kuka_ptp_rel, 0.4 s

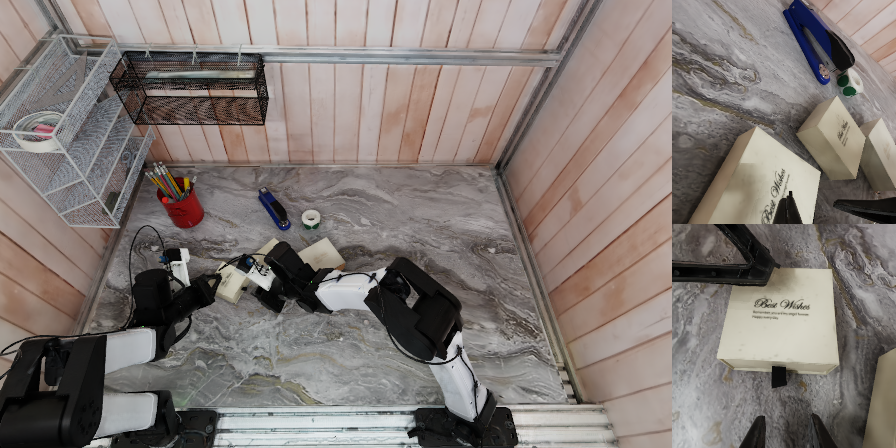R joints 53 123 73 9 -12 -11, 303 148 39, 27 70 -66, 93 -36 0, 27. L joints 3 79 13 34 27 -30, 317 244 67, 77 -41 -49, -2 -78 62, 0. Camera -94 -28 887, 57 -2 -82, -1 -100 1

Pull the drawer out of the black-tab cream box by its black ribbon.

R: PTP_REL {A1 0.08, A2 0.25, A3 0.23, A4 -0.02, A5 0.04, A6 0.05}
R: GRIP(26.0)
